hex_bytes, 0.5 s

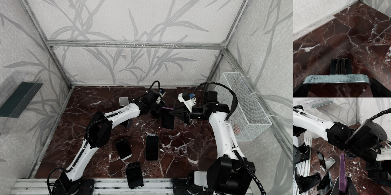R 142 587 400, -91 31 27, 34 19 92, 11. L 103 765 586, 50 63 59, 76 1 -65, 95. Camera 886, 2 77 64, 100 -2 0

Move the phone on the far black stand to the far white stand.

800800800800800800FFF8058017FA8008097FF000
